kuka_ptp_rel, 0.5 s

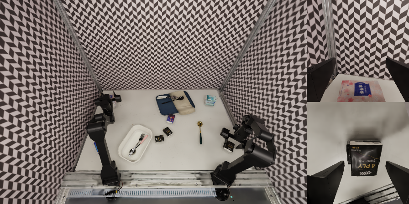R joints -35 94 58 -65 0 1, 186 -436 53, -14 10 -98, -59 -81 0, 66. L joints 12 125 62 67 0 0, 563 422 160, 98 21 7, 21 -98 0, 79. Camera -110 67 878, 63 0 -78, -1 -100 -1

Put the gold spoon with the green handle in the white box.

R: PTP_REL {A1 0.06, A2 -2.12, A3 4.29, A4 -6.05, A5 -0.01, A6 0.05}
R: GRIP(53.4)
L: GRIP(78.9)
